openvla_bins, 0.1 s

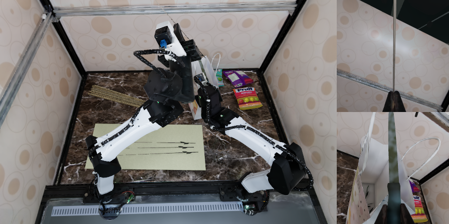R 175 -110 893, 13 -65 75, 88 -27 -39, 17. L 23 -223 545, -8 -98 19, 91 -15 -38, 1. Camera 985, 0 -53 -85

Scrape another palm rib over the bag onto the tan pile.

127 128 124 128 128 128 0 133 129 139 128 128 128 0
